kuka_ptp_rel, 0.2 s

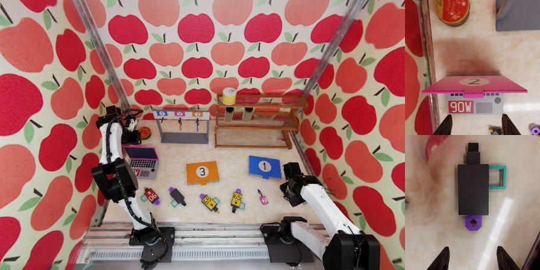R joints -2 57 33 -59 18 67, 154 -360 69, 12 -32 -94, -94 -34 0, 52. L joints 21 107 106 -71 8 23, 397 429 205, 34 -3 -94, -6 -100 1, 52. Camera -131 77 889, 64 0 -77, -1 -100 0

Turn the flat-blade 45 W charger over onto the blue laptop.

R: PTP_REL {A1 -0.33, A2 0.24, A3 -0.28, A4 0.66, A5 -0.05, A6 -0.35}
R: GRIP(52.4)
L: PTP_REL {A1 0.00, A2 0.00, A3 0.00, A4 0.05, A5 0.00, A6 0.00}
L: GRIP(51.7)
